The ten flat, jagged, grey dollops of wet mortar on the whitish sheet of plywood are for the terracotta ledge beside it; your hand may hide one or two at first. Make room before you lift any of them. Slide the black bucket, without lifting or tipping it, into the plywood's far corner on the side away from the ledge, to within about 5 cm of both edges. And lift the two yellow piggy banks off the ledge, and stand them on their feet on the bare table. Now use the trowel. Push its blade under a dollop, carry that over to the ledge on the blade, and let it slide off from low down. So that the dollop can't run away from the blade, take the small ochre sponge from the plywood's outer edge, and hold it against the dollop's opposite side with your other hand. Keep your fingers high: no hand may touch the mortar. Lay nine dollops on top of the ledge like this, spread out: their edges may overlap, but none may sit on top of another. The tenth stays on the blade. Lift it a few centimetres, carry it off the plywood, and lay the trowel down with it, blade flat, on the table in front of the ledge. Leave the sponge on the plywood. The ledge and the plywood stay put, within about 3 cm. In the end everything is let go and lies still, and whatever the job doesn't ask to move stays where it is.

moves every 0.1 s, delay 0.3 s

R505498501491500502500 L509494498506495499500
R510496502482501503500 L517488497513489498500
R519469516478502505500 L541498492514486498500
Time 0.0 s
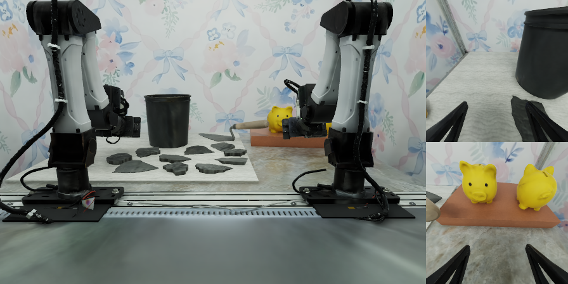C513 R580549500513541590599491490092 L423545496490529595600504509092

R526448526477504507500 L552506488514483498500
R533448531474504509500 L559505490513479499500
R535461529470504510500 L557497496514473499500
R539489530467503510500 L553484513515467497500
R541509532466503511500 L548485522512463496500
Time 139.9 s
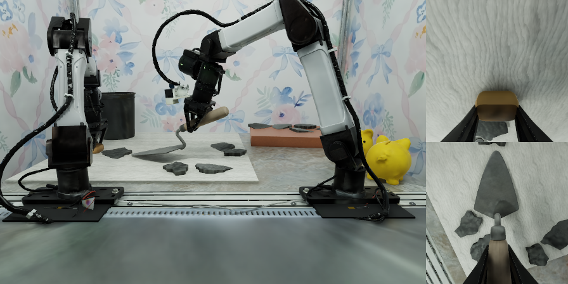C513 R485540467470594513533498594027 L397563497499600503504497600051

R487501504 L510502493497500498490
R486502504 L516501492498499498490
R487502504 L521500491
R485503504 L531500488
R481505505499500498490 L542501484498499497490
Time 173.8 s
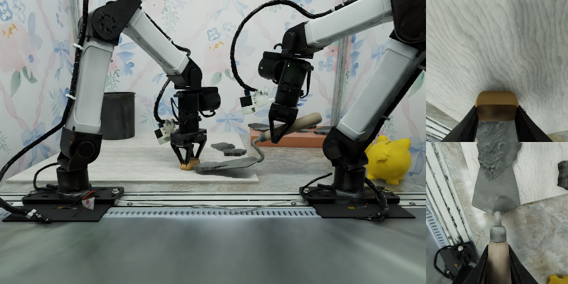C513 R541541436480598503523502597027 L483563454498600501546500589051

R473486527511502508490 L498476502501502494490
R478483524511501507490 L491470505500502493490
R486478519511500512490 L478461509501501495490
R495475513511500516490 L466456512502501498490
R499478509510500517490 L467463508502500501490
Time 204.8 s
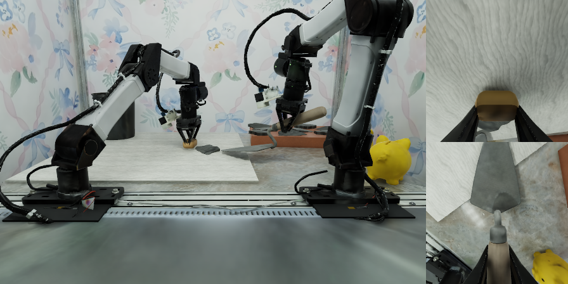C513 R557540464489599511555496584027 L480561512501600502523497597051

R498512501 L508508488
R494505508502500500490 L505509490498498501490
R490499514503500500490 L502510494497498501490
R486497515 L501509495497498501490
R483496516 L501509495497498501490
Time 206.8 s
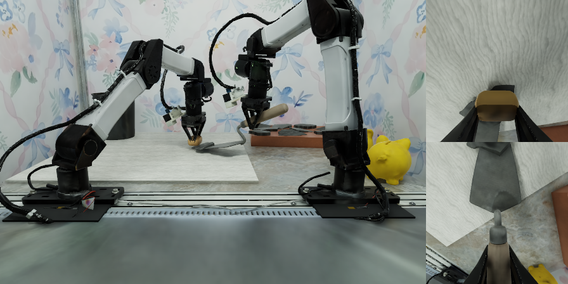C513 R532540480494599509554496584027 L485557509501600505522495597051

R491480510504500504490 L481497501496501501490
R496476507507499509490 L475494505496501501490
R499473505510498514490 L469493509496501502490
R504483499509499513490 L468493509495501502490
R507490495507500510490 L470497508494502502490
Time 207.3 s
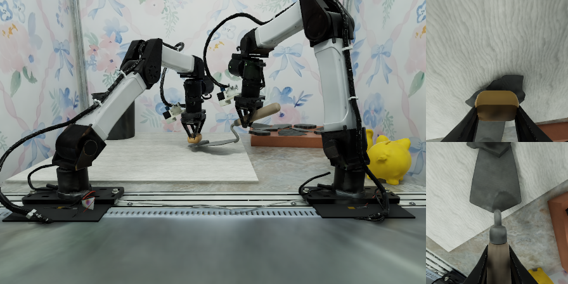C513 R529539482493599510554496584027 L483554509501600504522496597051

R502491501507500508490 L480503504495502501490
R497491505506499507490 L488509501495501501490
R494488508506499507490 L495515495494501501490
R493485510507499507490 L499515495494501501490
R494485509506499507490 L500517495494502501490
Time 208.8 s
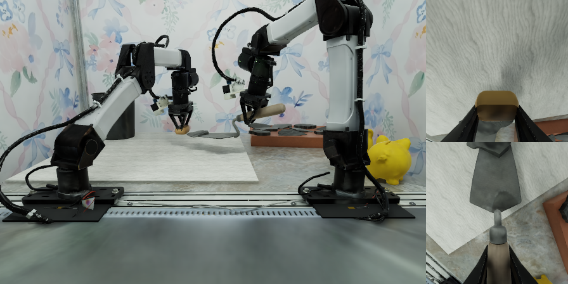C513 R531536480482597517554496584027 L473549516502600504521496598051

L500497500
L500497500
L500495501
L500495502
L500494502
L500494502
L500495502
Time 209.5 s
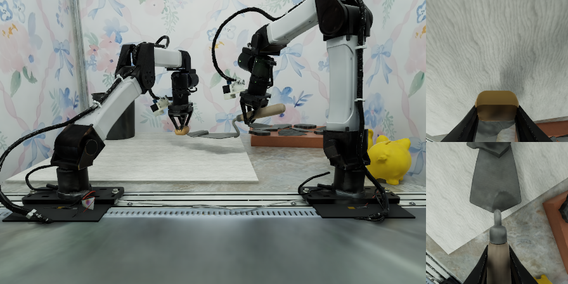C513 R531536480482597517554495584027 L472549515501600503521496598051

L500495502
L500495502
L500495502
L500496502
L500497502
L501498502
L501498501
L500499501
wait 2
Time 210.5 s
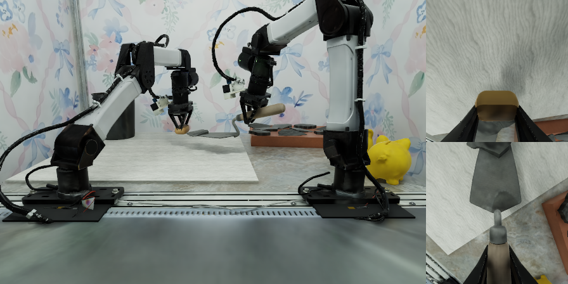C513 R531536480482597517554495584027 L473548515502600505521495598051

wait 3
R509501498501505499490 L497506495500500500490
R518502496502509499490 L495510490501501499490
R531504487503514499490 L494520486500501500490
R540504482503517499490 L497525491
R546506477503520499490 L500532499502501499490
R548507475503521499490 L501538502500501500490
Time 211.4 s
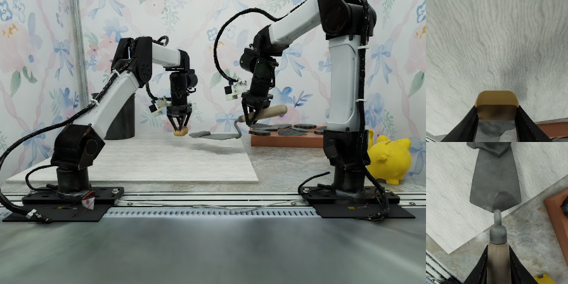C513 R535537477482597518558496581027 L471551510501600502521498598051

R548509475503522499490 L502527506
R548510476503522499490 L502519503499501501490
R547511474501522498490 L500516500497501501490
R546513472499521497490 L499515498496501502490
R541514477500519499490 L498515498496501502490
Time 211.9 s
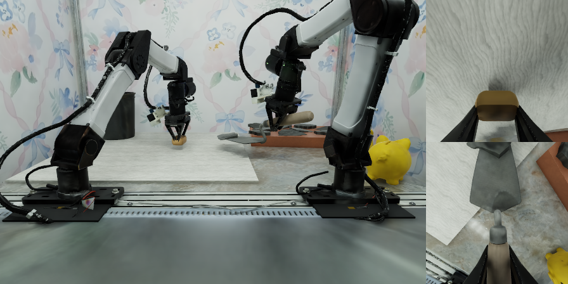C513 R554540464487596524577495564027 L470558510502600504521495598051

R538515481501516501490 L499515498496501502490
R531517490502511501490 L499515498496501502490
R523518498503506501490 L499515498496501502490
R516522504503501501490 L498512497497500502490
R514524506504499502490 L498506498
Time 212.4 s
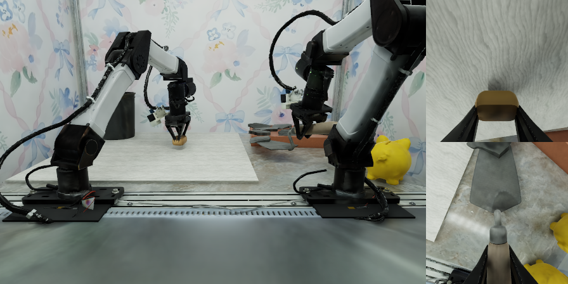C513 R571544454493595529591494541027 L471559510502600504521496598051

R512525505502498502490 L499500499
R510525504501497502490
R507516504501497501490
R505511503501498500490
R503507500
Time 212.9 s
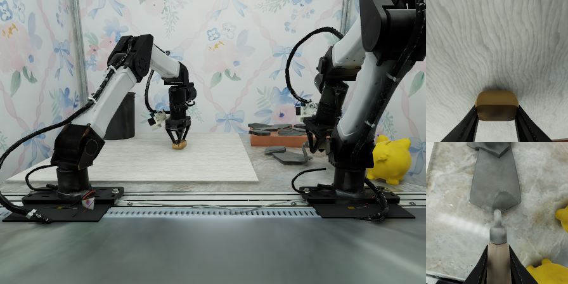C513 R578554452493595530593495537027 L470562509501600501521499598051

R501506500
R501505499
R501505499
R501505499
R500505499
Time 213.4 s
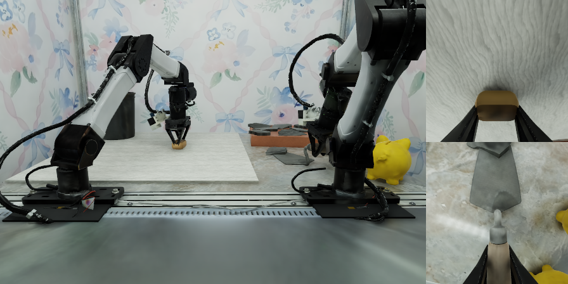C513 R579556453493594532592494538027 L470562509500600501521499598051

R500505499
R500505498
R500504497
R501504496
R501504496
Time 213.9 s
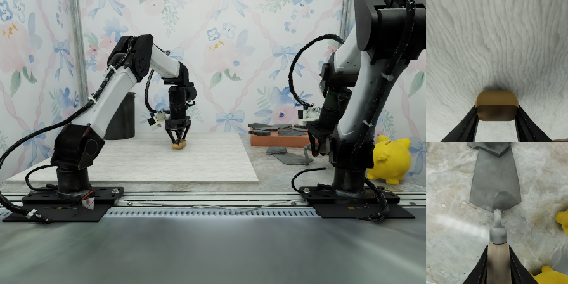C513 R579556453492594533592494538027 L470562509500600501521499598051

R501504496
R501504496
R501503496
R501503496
R501503496498500499536 L500500500500500499534
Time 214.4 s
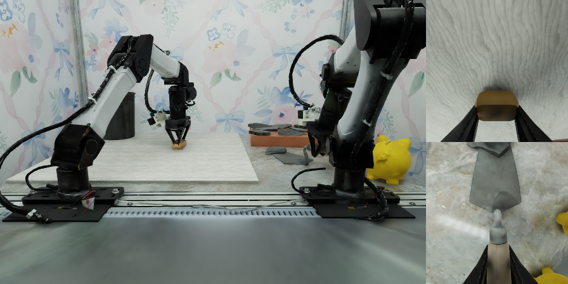C513 R579556454492594533592495538027 L470562509500600501521499598051

R501503496498500499536 L500500500500500499534
R501503494497500499524 L500500500500500500523
R500503492497500499500
R500503492497500499500
R500503493497500500500
R500501495
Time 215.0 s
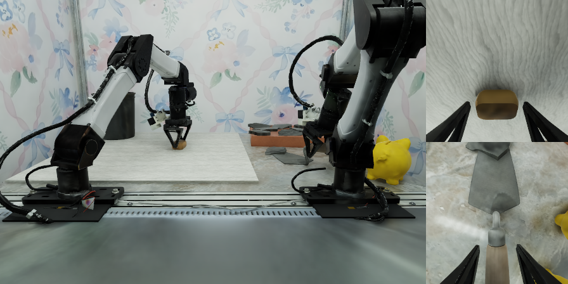C513 R580556454492594534592494538062 L470562509500600501521499598084

R500500497
R499499498
hold
R499492496499499500500 L499490496498500500500
R499485491497499501500 L497481493497500501500
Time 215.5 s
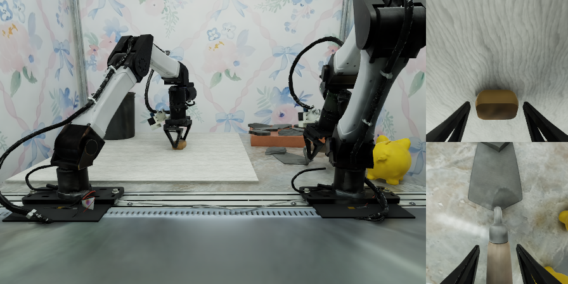C513 R580557452493595531592495538062 L470562509500600501521499598084

R500471490 L498465493
R501457493 L498454493
R502451494501500500500 L498453494498500500500
R501451492 L498460493497500500500
R501459490499500501500 L497478489495500501500
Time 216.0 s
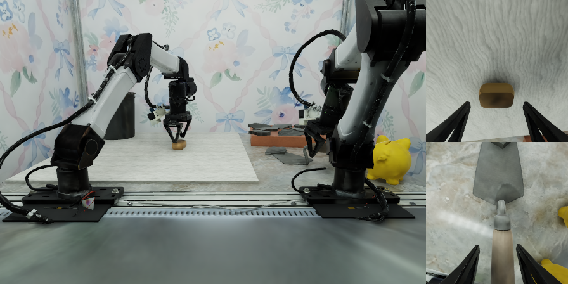C513 R580550450493595529592495539062 L470553510501600503521497598084

R501465490 L497490489494500502500
R500475492 L497501488493500502500
R499481494499500502500 L498504492495500501500
R499488497 L499505493496500501500
R499492499 L500505495497500500500
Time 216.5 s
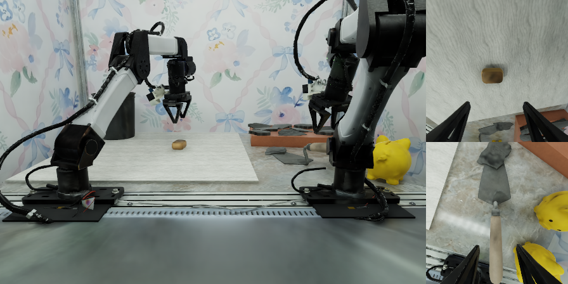C513 R581534448494595531592493539062 L470539511501600505521495598084

R498494502 L500505496497500500500
R498493504 L500505496497500500500
R498493504 L500505496497500500500
R498493505503500501500 L501505497
R498494504 L501505498
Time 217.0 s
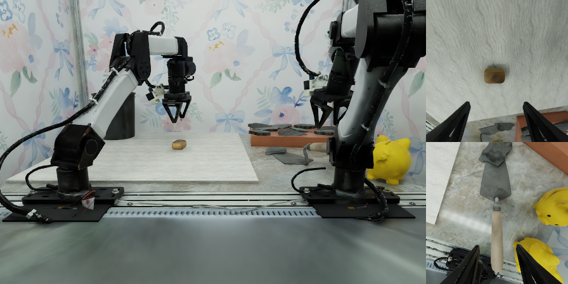C513 R581533447494596529592494539062 L470539510501600504521496598084

R499497503 L501503499
R499498502
hold
hold
L500498501
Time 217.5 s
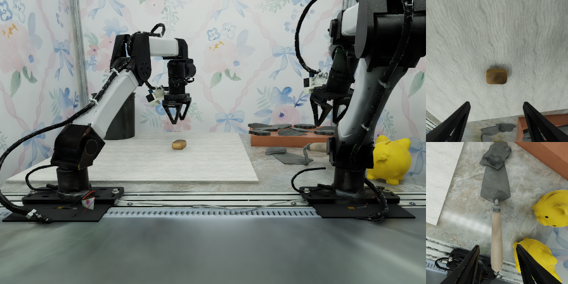C513 R581531447493595530592494539062 L470541509501600501521499598084

L500498501
L500498501
hold
hold
hold
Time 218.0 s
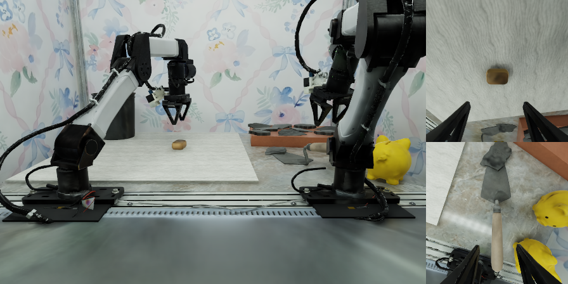C513 R581531447493595531592494539062 L470541509501600501521499598084

hold
hold
hold
hold
hold
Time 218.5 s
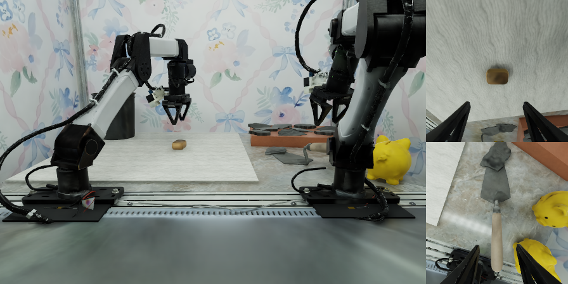C513 R581531448493595531592494539062 L470541509501600501521499598084

hold
hold
hold
hold
hold
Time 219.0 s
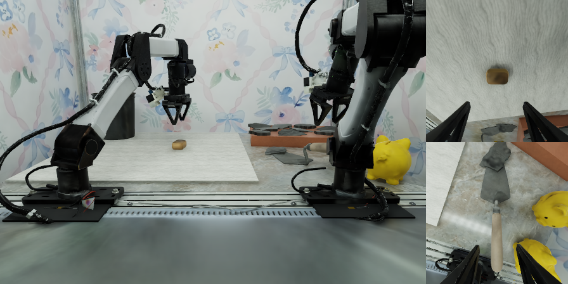C513 R581531448493595531592494539062 L470541509501600501521499598084

done
